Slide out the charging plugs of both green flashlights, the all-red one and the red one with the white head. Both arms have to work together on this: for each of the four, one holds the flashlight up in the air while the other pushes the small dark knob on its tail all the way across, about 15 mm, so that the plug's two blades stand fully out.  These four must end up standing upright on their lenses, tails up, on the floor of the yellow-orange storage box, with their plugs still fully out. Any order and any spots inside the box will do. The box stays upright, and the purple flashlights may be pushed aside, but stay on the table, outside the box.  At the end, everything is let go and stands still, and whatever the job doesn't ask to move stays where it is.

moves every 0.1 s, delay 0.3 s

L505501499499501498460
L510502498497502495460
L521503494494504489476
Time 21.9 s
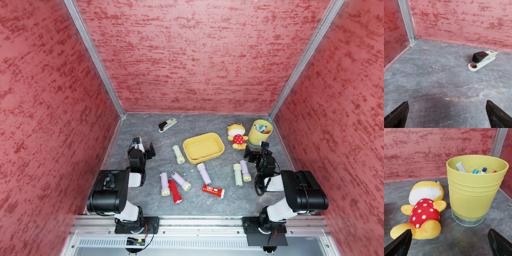C552 R591703377504519598600505495090 L430704374484530594598494518090

L533502492492506484500
L541502487489507480500
L543505484486506478500
L530505488488504484500
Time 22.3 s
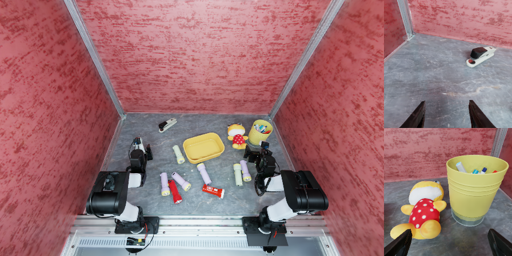C552 R591703377504519598600505495090 L433705373487535593598489517048

L529506486486503484500
L531507483484502483500
L540504485481503481505
L543502489480502481505
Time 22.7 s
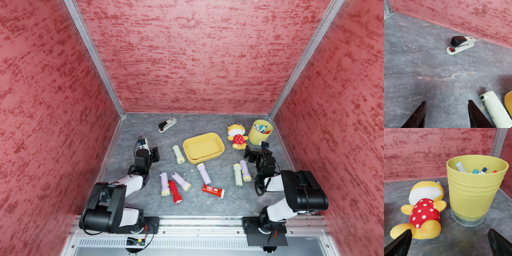C552 R591703377504519598600505495090 L445706368501546589596474513047

L542504493477500482500
L542507492475499484500
L528510492479498489500
L524510489480498491500
